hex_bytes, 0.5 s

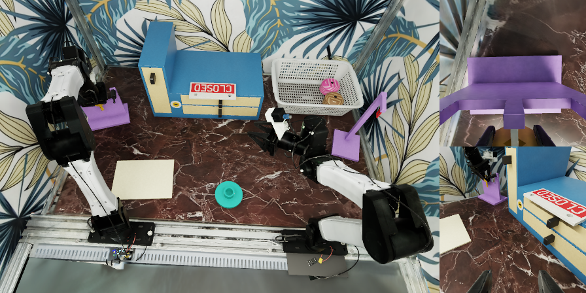R 125 657 462, -85 18 50, 51 0 86, 40. L -431 726 624, -11 93 34, 96 2 28, 32. Camera 848, 2 86 52, 100 -2 0

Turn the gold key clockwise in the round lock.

8008008008008008008DC7B08047E1801807800FFF
